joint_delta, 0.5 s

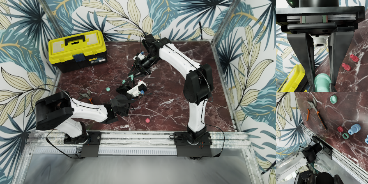R joints 31 113 103 -67 -51 34, 291 27 204, -30 74 -60, -9 -65 -75, 24. L joints -69 86 28 57 -59 50, 260 32 207, 98 -18 -3, -14 -62 -77, 17. Camera -159 -24 879, 46 2 -89, 1 -100 -2

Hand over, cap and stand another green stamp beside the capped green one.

R497504509489497496520 L500500502498500500483
